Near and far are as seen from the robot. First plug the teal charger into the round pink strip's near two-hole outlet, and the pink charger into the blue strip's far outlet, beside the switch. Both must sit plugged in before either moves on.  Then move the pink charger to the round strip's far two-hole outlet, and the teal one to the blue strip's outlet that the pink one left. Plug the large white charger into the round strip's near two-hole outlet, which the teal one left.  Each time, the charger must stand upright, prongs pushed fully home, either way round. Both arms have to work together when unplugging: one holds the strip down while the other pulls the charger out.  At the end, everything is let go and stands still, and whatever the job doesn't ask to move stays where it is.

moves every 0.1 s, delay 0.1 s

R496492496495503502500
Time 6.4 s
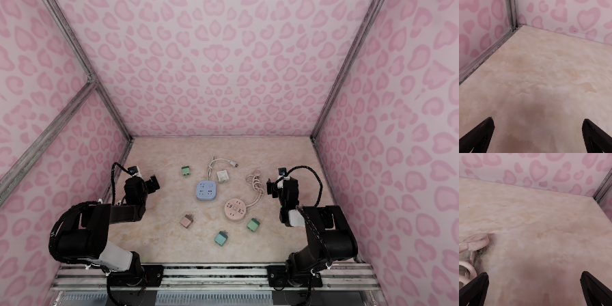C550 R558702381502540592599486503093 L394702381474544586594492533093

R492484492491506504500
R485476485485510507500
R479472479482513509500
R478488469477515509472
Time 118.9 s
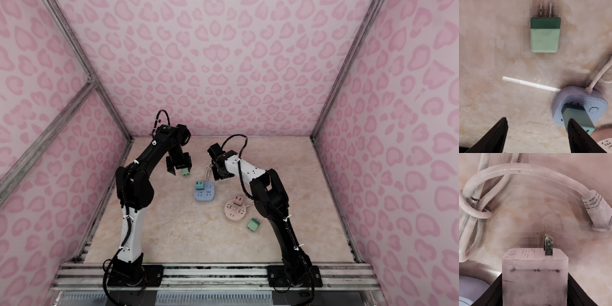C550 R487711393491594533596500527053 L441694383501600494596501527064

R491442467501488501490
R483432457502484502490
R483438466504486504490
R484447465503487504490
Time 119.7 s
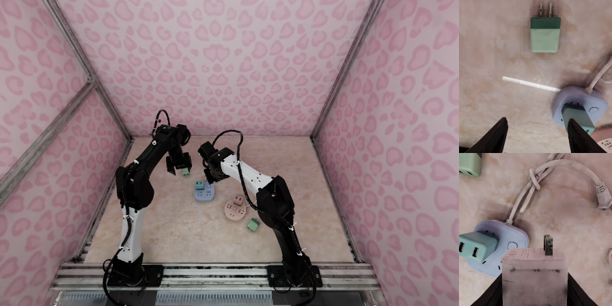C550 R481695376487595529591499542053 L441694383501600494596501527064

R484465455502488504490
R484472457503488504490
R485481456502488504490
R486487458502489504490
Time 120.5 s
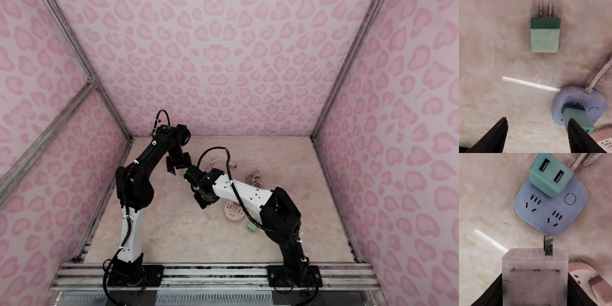C550 R473699349486596523579497561053 L441694383501600494596500527064

R483510483505492509490
R483511487505492509490
R483508491505493510490
R482506495505493510490
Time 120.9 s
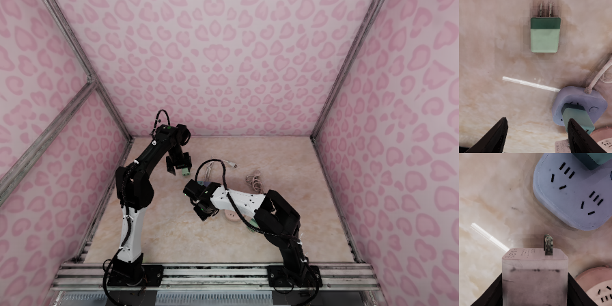C550 R472711341485596522575497566053 L441694383501600494596500527064

R483508497504493509490
R483511497503493508490
R485510497503493507490
R487511498502494506490
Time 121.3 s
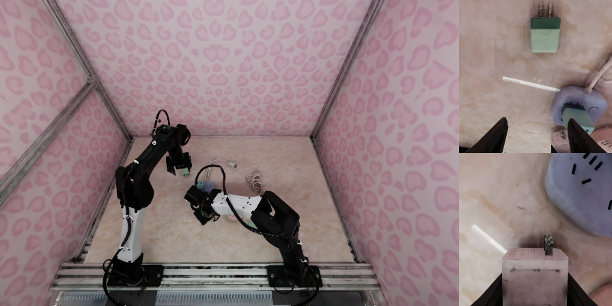C550 R470717341480595524573498568053 L441694383501600494596500527064

R489508498501495505490
R489505498501496504490
R493504497500496503490
R495504496500496501490
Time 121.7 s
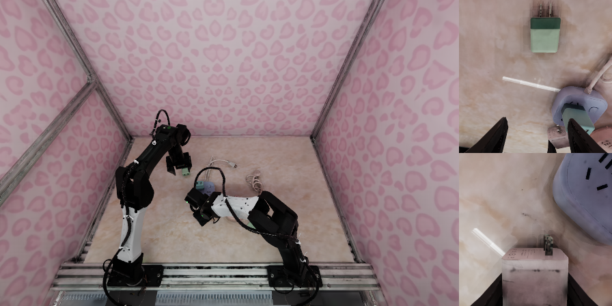C550 R468719341477594525572499569053 L441694383501600495596500527064

R497504494499496501490
R498503494499496500490
R498503494499496500525
R498502494499496500525
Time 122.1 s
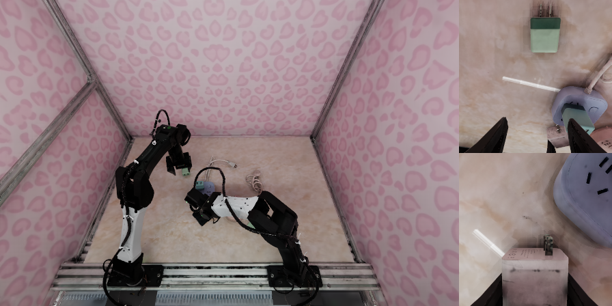C550 R468719342476594525572499569054 L441694383501600495596500527064

R498499494499497500522
R498493496
R498484498
R498477499
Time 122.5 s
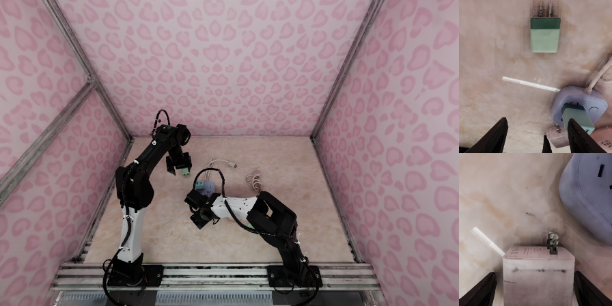C550 R468720341477594525571499570077 L441694383501600495596500527064

R498464499
R497452500
R506443504501504503500
R517439506501509503500
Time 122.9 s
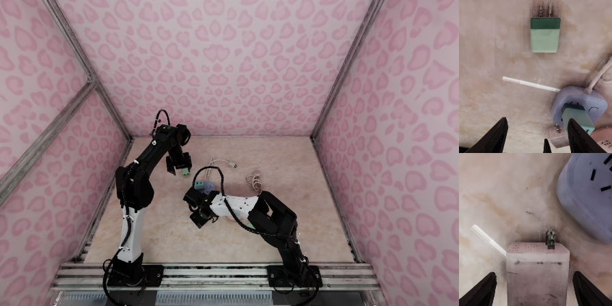C550 R468716341479595523571498570077 L441694383501600495596500527064

R533435511501513503500
R544433515501516503500
R554434520502518503500
R558436520502517502500
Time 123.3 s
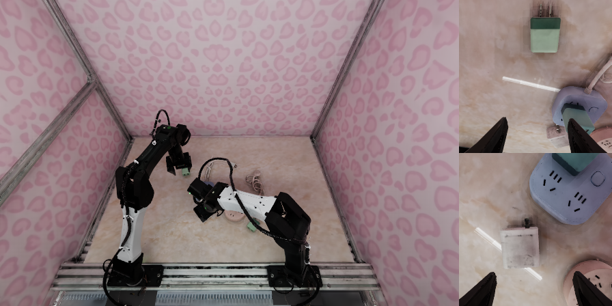C550 R476702343480595525577500564077 L441694383501600495596500527064

R554445517502515502500
R549453514501513501500
R545459511501511501500
R531467506502507501500
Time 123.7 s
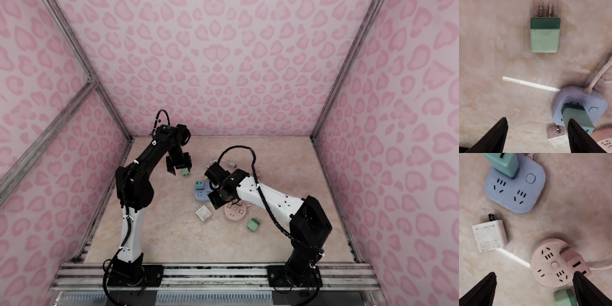C550 R492690349484595528586500551077 L441694383501600495596500527064

R532469506502507501500
R535469508503507502500
R542468512503509502500
R534470509503507503500
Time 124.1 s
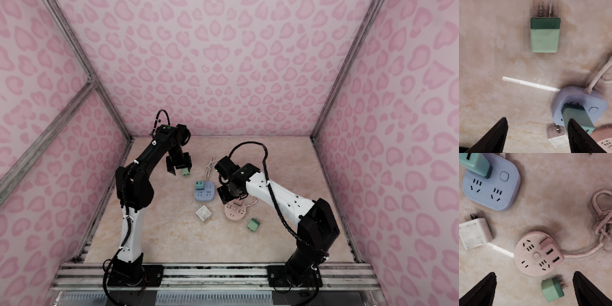C550 R504685353488595529591499541077 L441694383501600495596500527064

R533479507503506502500
R534487506503506502500
R541493508502508502500
R541504509503510502500
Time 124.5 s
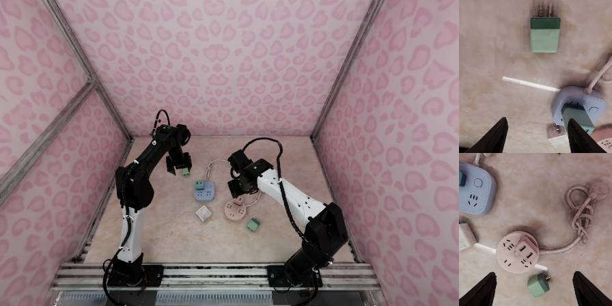C550 R515685356491595529594499533077 L441694383501600495596500527064

R533511510504509503500
R525516508505507503500
R514507509506505503500
R508503510507504504500
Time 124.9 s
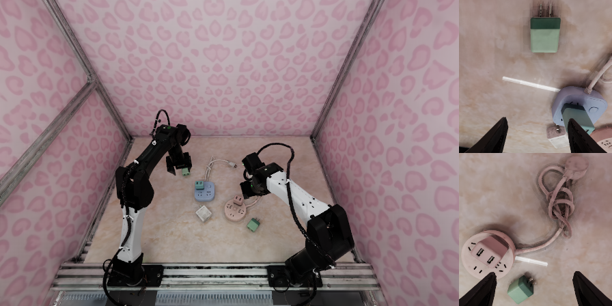C550 R526694357496596527597498523077 L441694383501600495596500527064

R504500511508503504500
R504503508506503504500
R503498506505503503500
R501496507505503503500
